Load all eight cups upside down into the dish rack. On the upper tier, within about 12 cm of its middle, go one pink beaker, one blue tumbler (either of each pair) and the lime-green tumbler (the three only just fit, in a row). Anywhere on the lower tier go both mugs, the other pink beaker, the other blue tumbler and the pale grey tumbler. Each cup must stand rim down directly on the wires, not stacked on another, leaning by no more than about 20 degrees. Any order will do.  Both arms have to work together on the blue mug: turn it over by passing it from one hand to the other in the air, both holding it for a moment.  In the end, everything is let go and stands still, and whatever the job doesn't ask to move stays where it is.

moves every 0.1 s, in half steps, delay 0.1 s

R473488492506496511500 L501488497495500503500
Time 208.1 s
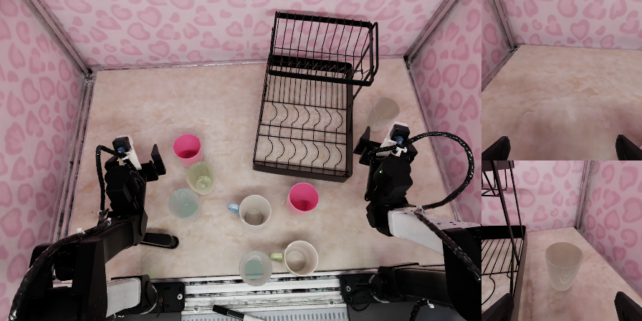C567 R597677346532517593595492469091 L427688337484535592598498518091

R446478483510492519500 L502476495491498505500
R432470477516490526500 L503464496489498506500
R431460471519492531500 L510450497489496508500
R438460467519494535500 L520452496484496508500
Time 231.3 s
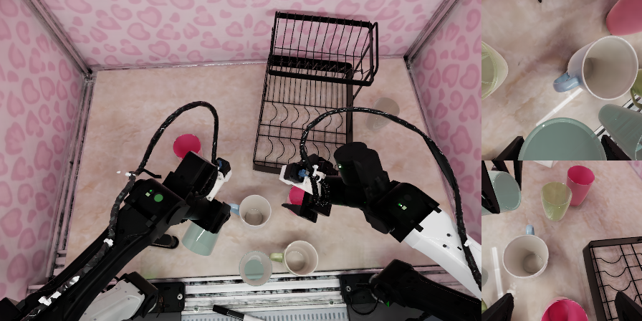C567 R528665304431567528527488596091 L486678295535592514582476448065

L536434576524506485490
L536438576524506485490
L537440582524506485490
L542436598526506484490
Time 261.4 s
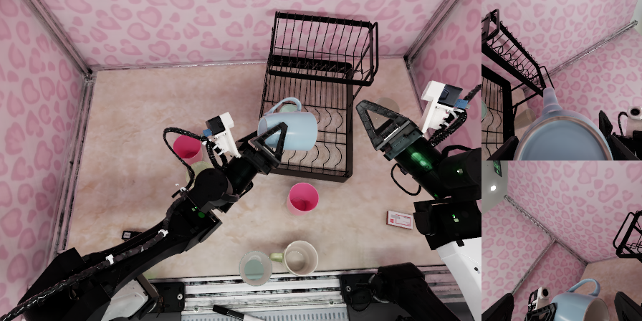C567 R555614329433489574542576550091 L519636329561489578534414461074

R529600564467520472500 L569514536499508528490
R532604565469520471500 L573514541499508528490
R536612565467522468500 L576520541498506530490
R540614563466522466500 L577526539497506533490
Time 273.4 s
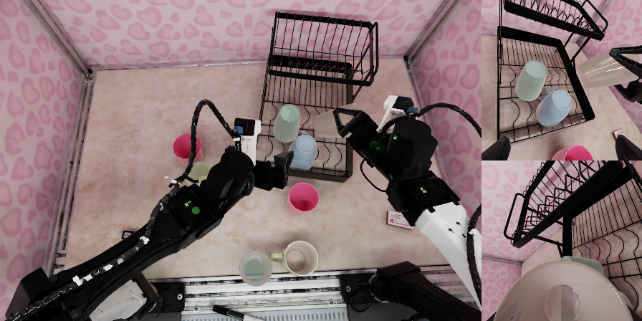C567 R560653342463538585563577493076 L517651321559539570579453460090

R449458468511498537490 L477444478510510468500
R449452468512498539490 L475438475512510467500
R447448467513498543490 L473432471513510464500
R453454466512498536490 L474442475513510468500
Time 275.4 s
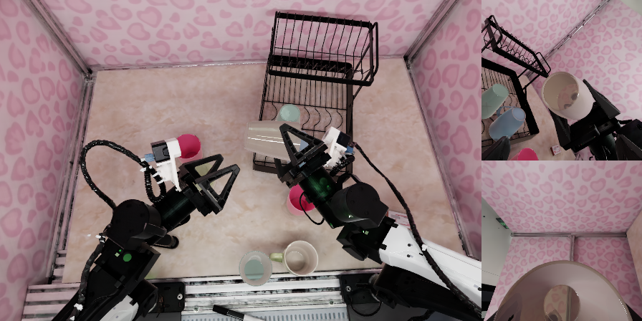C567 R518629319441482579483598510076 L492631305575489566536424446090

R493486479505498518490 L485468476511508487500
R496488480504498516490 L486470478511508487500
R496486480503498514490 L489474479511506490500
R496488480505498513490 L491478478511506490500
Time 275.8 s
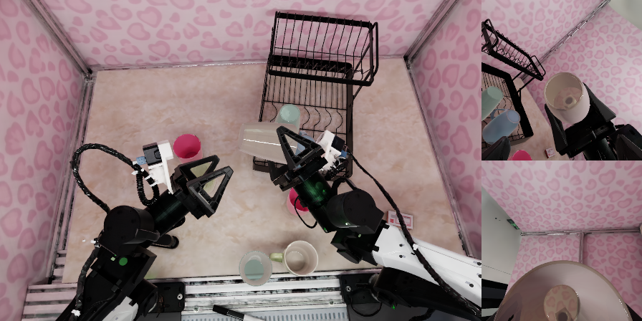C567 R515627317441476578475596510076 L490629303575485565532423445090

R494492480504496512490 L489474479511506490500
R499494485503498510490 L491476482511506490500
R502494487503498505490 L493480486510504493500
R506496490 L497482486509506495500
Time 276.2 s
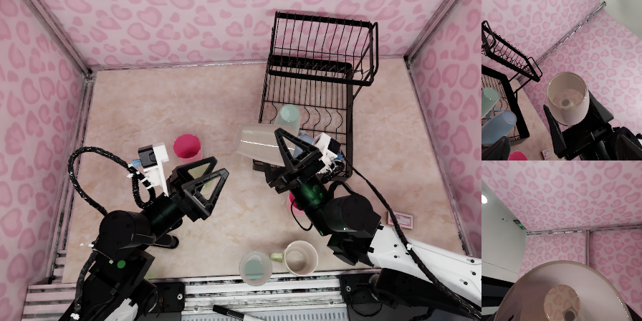C567 R514626315442473577471595511076 L489628302575482564529422444090

R504500491 L498484488510504497500
R504500491 L498482488510504497500
R504500491 L498482488510504497500
R504502491 L497484490508504498500
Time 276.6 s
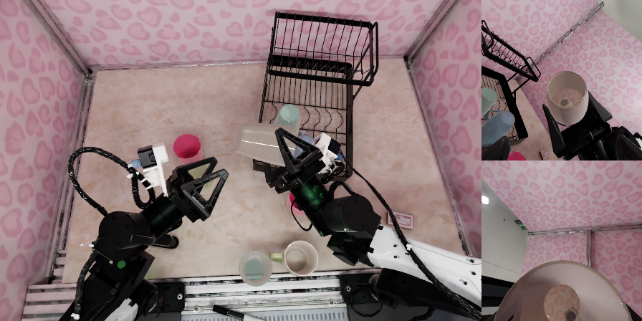C567 R514626315442473577470595511076 L489627302575481563528423443090

R503500492 L499490494
R503494494 L501498497
R504490495
R505492497
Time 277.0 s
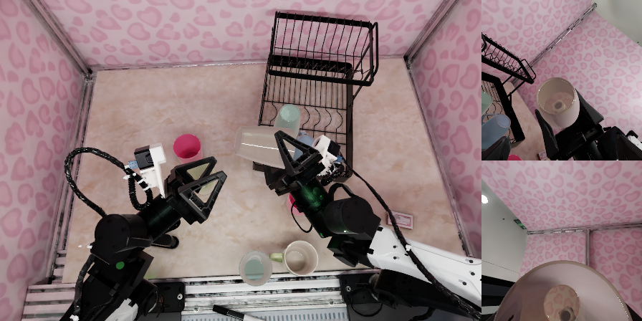C567 R514626314442473577470595511076 L489625301576478561527424440090

hold
hold
R498504501
R498504501
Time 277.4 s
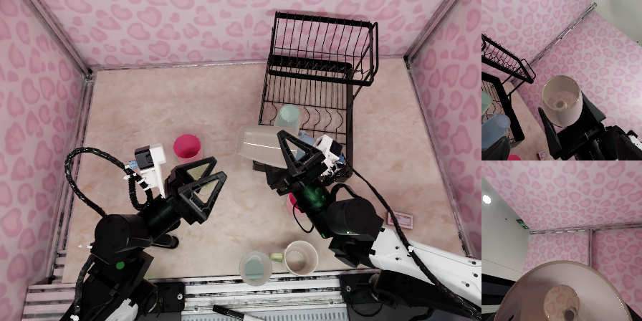C567 R515626314442472576470595511076 L489625301576478561526424440090

R498504501
hold
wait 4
L514496518498502496500
L528490533497504495500
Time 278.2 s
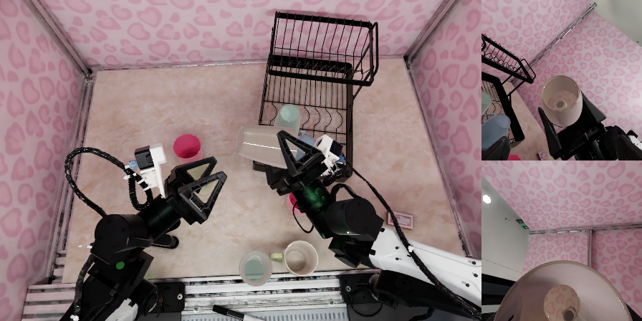C567 R515626314442472577470595512076 L489625301576478561526425440090

L539482540499504494500
L543470539503504492500
L536444526510502488500
L528428519516500487500
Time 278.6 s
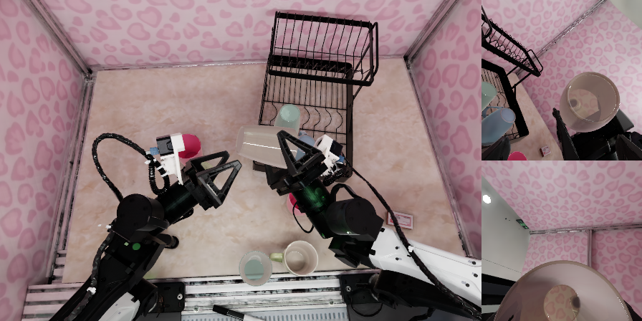C567 R515626314442472577470595512076 L496631308578485561527421446090

L515430512514498488500
L515444512511498490500
L515456512510498493500
L515460510508500494500
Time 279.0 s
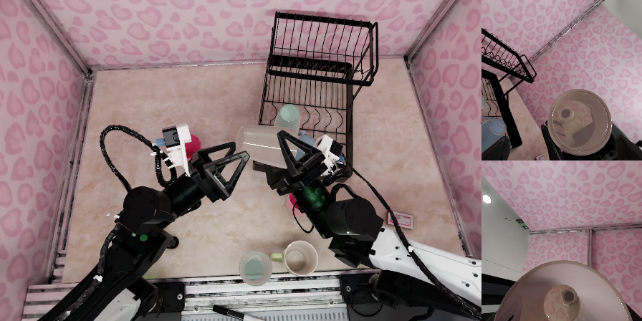C567 R515626314442472577470595512076 L499626310578481560525422443090

L513462511508498494500
L512460510508498494500
L514458509508498494500
L514460509508498494500
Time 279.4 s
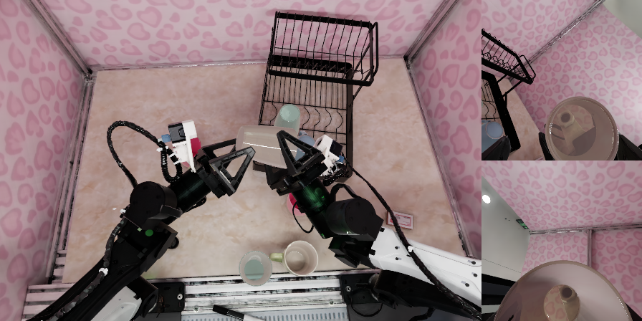C567 R515626314442472577470595512076 L502626312578481560524421443090

L512460510509498495500
L512462510509500495500
L508464507509500495500
L506466503509500495500
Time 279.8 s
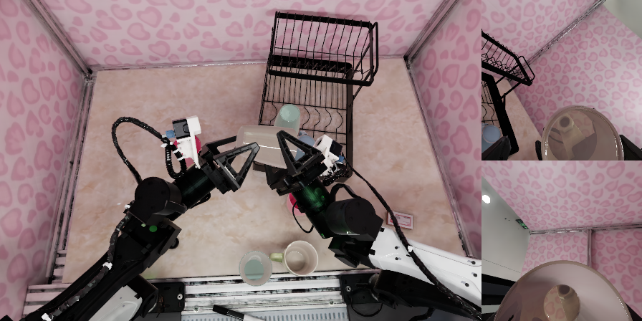C567 R515626314442472577470595512076 L503625314577481560524421443090

L503466501509500495500
L502466499509500495500
L502466499509500495500
L502468499509500495500
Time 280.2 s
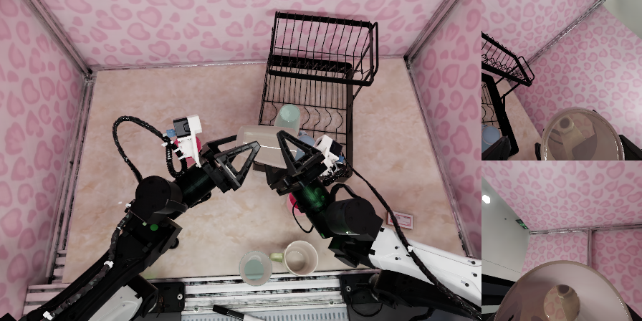C567 R515626314442472577470595512076 L503624314577480560524421443090

L502472499507500496500
L502484499
L502494499
hold
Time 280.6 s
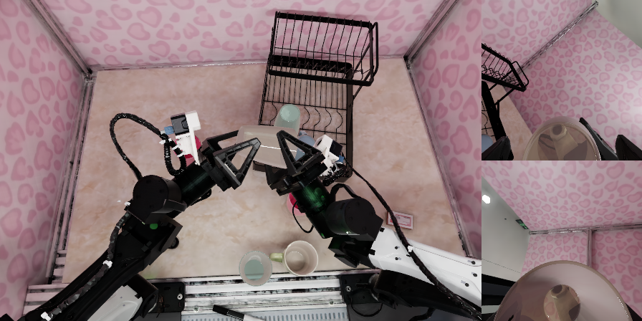C567 R515626314442472577470595512076 L504620314577477559522423440090

hold
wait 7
L501504502498500501460
L501502502500500500460
L501502502500500500460
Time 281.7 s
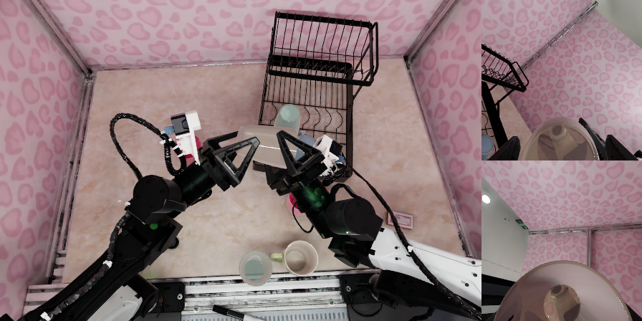C567 R515626314442472577470595512076 L503620314577477560523423441062

L500502500500500500460
L502502499500500500460
L502502499500500500460
hold
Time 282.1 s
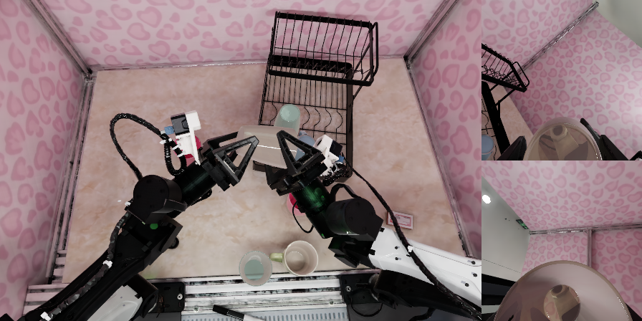C567 R515626314442472577470595512076 L504620314577477560523423441062

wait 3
R500500500500500500516
R500500500500500500516
R500500500500500500514
L496498500
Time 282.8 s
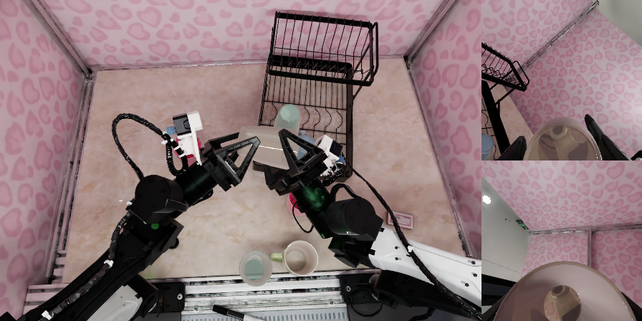C567 R515626314442472577470595512090 L504621314577477559523423441061

L494496501
L496496500
R507504492 L496496500
R513506482 L497496499
R523510470 L496496500
R533506464 L497496499
R543506462 L496496497
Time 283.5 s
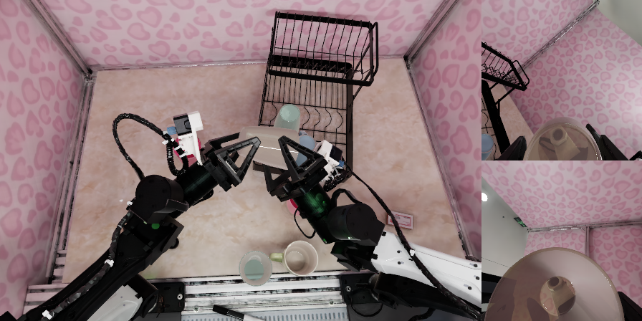C567 R516628310440473575470595510090 L504621314577477559523423441061

R548512459501506502500 L497496499
R564520467503510496500 L481494508503498505490
R577526475505514493500 L467492515504498512490
R571524490505514493500 L465490516505498513490
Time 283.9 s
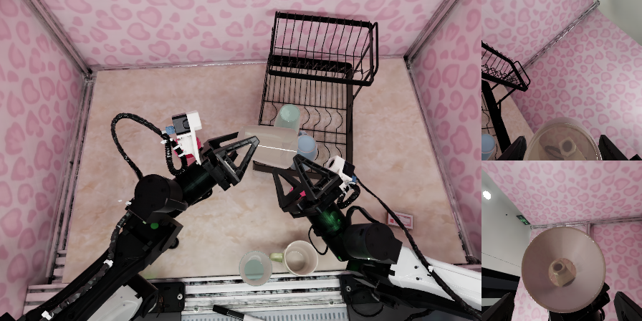C567 R524630303440471575470595512090 L501621316576479561526423441061

R570530499505516488500 L462486513505500518490
R571540506507518483500 L458486511504502525490
R582550509509522479500 L446488513504502529490
R557538506507516483500 L463492506503504523490
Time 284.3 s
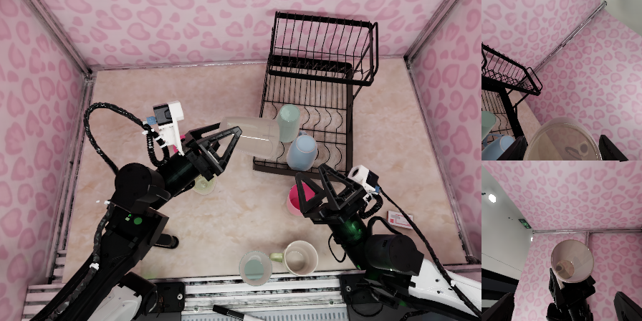C567 R537635302446470579475595518090 L492619320575484564535427441061

R549534512509518475500 L475512504501506531490
R550532519509520466500 L481530508497506542490
R544520529508524460500 L506550515498506548490
R527500529507520458500 L529564521499506550490
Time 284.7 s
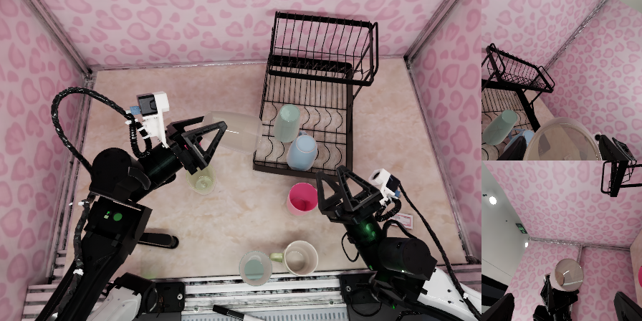C567 R547637304453471583487596526090 L486619322576495565547435440061

R504490525503514462500 L546572519495508543490
R501476527504512464500 L554586521493506542490
R506468529505514466500 L551580525498502544490
R508468528505514470500 L544560524502500538490
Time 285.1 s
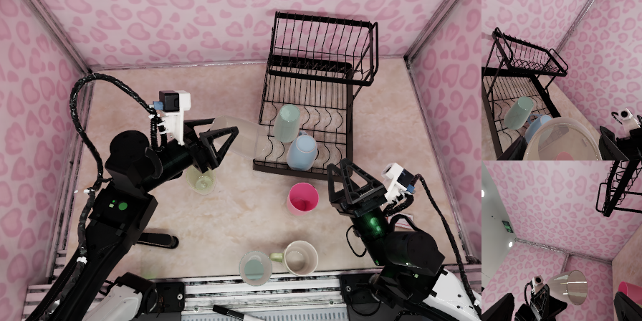C567 R548635308454478586506596527090 L495630324578513561556444439061

R510468528506514468500 L544560529504500541490
R514466531506516463500 L544566531504500546490
R516470526505514470500 L534552525503500537490
R516466526504514469500 L534560525503500539490
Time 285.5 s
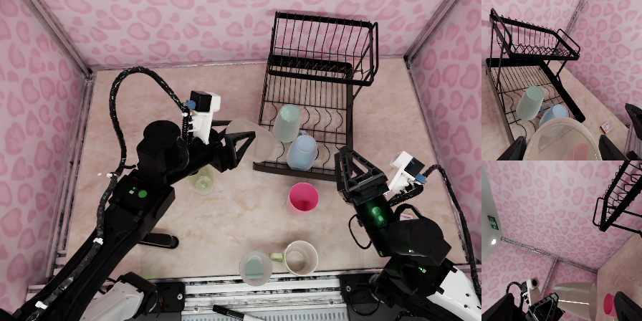C567 R549631312457483589520594528090 L501638327576526560564455438061

R518468526505514466500 L536566526503500544490
R517470523504512473500 L533552523503502537490
R517466525505514470500 L534562523503504539490
R518464526506514468500 L533570523503504544490
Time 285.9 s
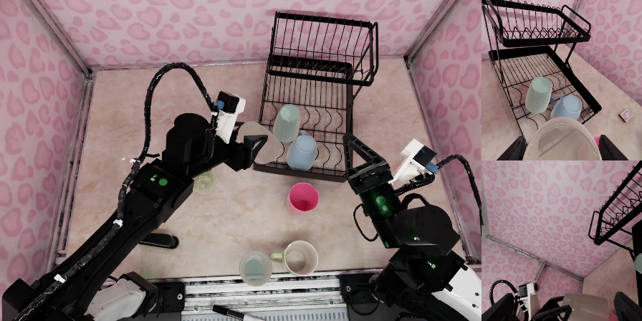C567 R552627316461488591536589527090 L507647330570540558570469436061

R517464525504512473500 L531556520503504537490
R522460525506514472500 L534566521502506538490
R520464521505512470500 L525568521502506538490
R521462523504512473500 L526564523502506535490
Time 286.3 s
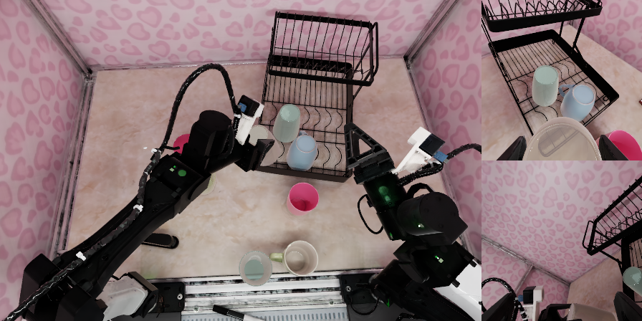C567 R554623320466492594551582526090 L512656333564552557573483433061

R521466518503510476500 L521560518501508531490
R519472515503508480500 L515554515501508527490
R517476511504508482500 L512542514500508521490
R514476509504506486500 L513536511500506518490
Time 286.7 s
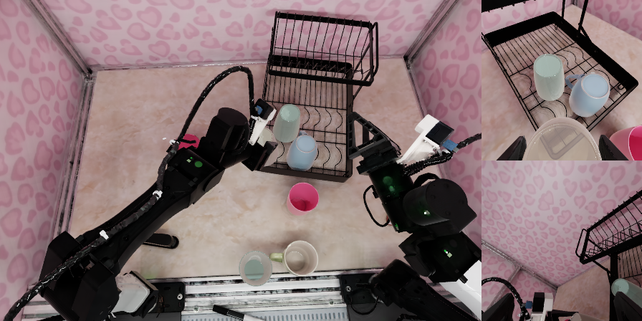C567 R556620323469495595560576524090 L514664335558560555572493431061

R513474507503506489500 L514532509498506514490
R513472507505506493500 L513530507499506512490
R514472506505506493500 L513530507499506512490
R515474508506506495500 L513530507498506513490
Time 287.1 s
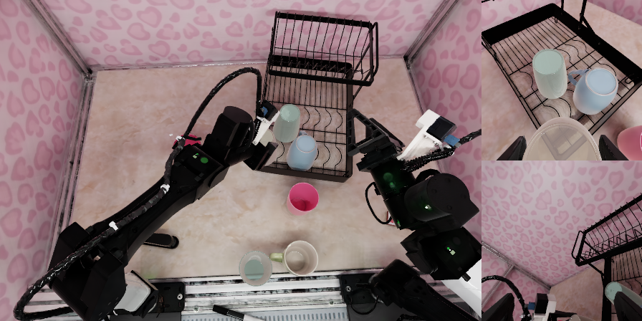C567 R556619324469497595564573523090 L515667336557562554571497429061

R515472508504506495500 L513530507498506513490
R514472504505506497500 L514524504497504508490
R510474502504504500500 L510520502497502506490
R512476501 L509516500
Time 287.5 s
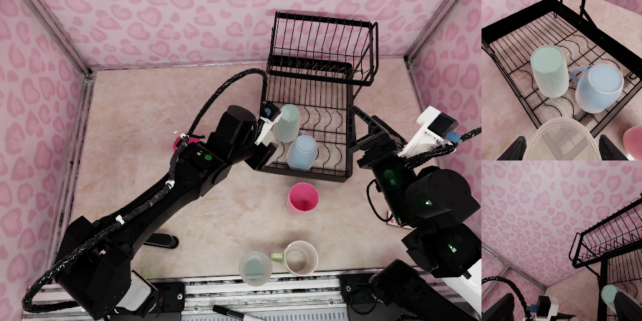C567 R557619325471498596567571522090 L515669337555564553569500428061

R510478502 L509514500
R510476502505504502500 L509514500
R509478500 L509514500
R506486499 L507514501
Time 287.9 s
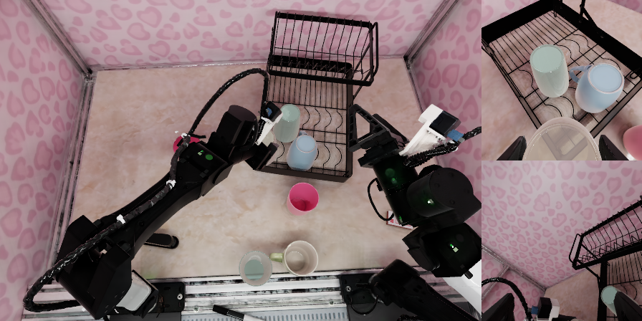C567 R557617325471498596567570522090 L516669337555565553569500428061

R504492500 L504510500
R503498501
hold
hold
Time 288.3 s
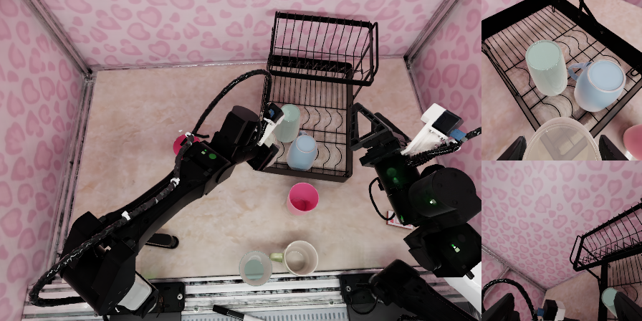C567 R557616325471497596568570522090 L517671337554566552569500428061

hold
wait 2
L513498511
L527496522
L542502532
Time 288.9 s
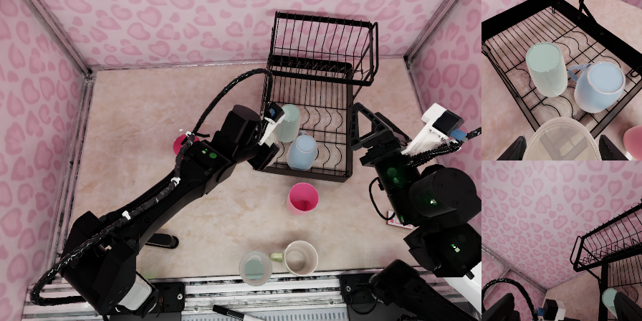C567 R558616325471496596567570523090 L518670339554566552569500427061

L545514533
L530536523
L516554514
L504542507
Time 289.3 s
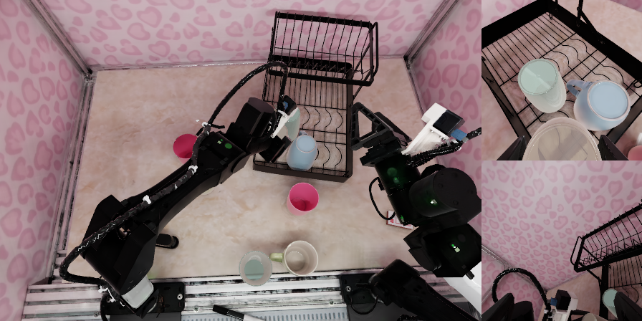C567 R558616325471496596567570523090 L524674343554567551568501427061

L502540504
L500542500
L499540498
L499544498
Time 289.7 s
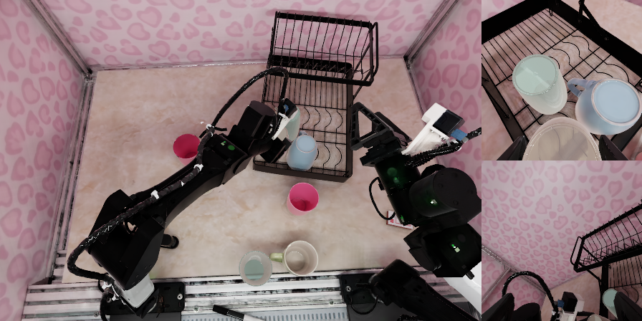C567 R558616325472496596567570523090 L525678344554566552568501427061

L498542496
L498538496
L498536496
L498536496
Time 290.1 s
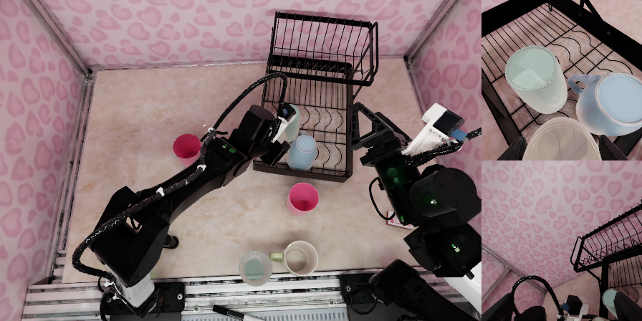C567 R558616325472496596567570523090 L525681344554566552568501427061

L496534497
L495536496
L495536496
L495532496
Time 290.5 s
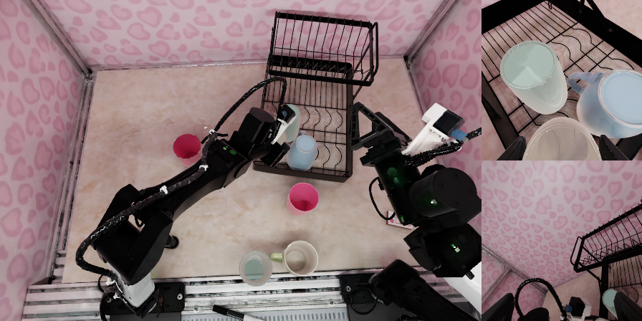C567 R558616325472496596567570523090 L525683344555566552568501427061

L495526496
L495522496
L495520494
L495522494
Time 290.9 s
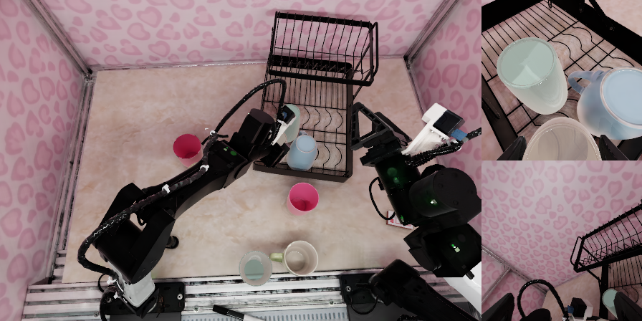C567 R558616325472496596567570523090 L525684344555565552568501427061

L495522494
L495518494
L498510496
hold
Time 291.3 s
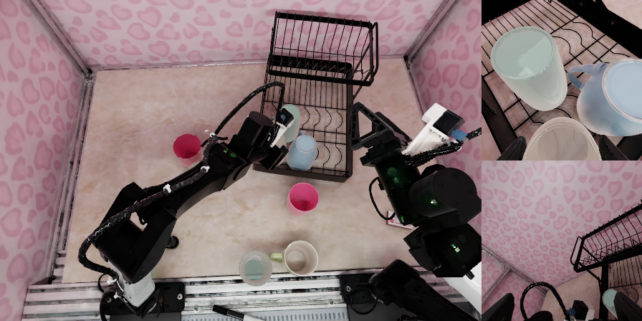C567 R558616325472496596567570523090 L525687343554566552569500427061

hold
hold
hold
hold
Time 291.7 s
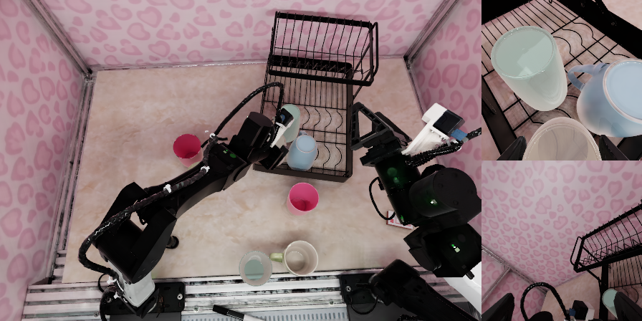C567 R558616325472496596567570523090 L525687343554566552569500428061

hold
L500502500500502500514
L500500500500502500514
L500500500500502500513
hold
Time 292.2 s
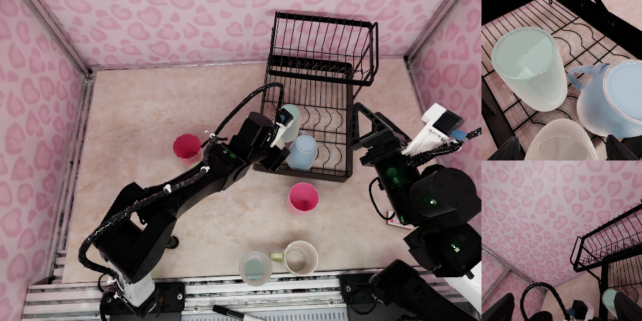C567 R558616325472496596567570523090 L525686344555566552569500428074

hold
hold
L495486494
L490472489
L484448483
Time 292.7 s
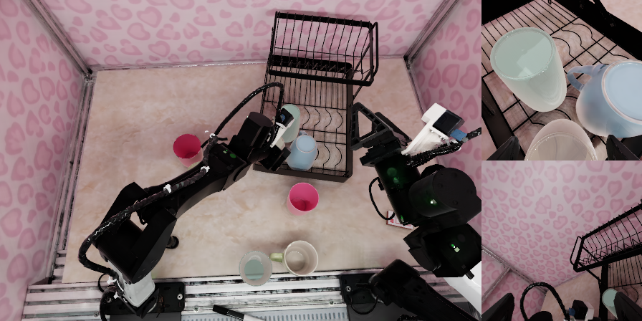C567 R558616325472496596567570523090 L525687343555566551569500427074

L480424479
L499408460505498502500
L521404446510498502500
L532420445510498502500
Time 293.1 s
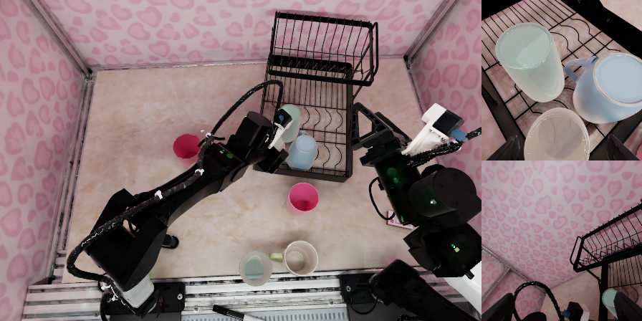C567 R558616325472496596567570523090 L523683339553568550568500427074

L541440440508496503500
L536454445508492503500
L537458446508490503500
L530458437507488501500
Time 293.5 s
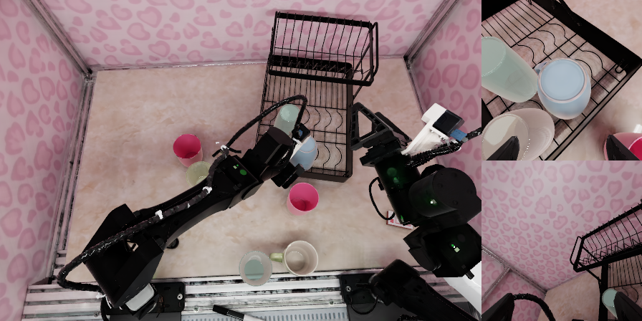C567 R558616325472496596567570523090 L533680326553569549565504424074

L521460432506486499500
L509462432506482499500
L496474428501478502500
L486488426496476502500
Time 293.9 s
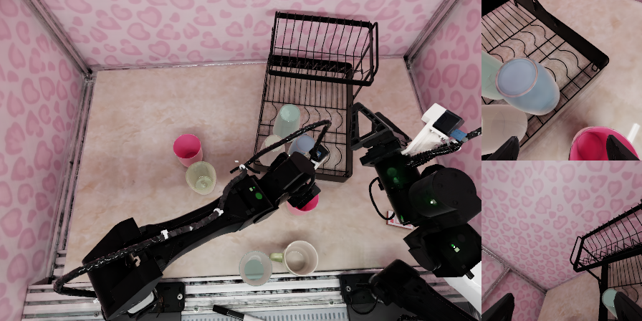C567 R558616325472496596567570523090 L540678314551569551566506426074

L480494432495476503500
L475492452496478502500
L471490466495480503500
L465490476494482501500
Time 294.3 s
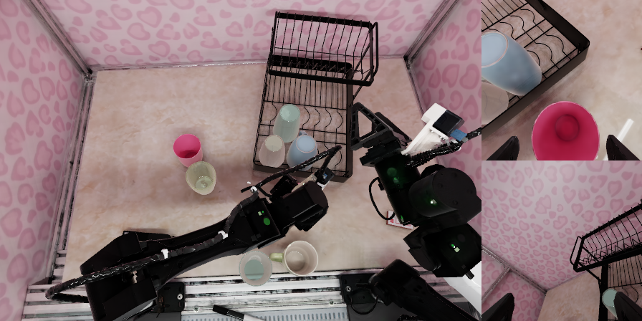C567 R558616325472496596567570523090 L540680303547572551570505429074

L462494475492484502500
L465494476492488502500
L470490477495490503500
L475488482496490502500
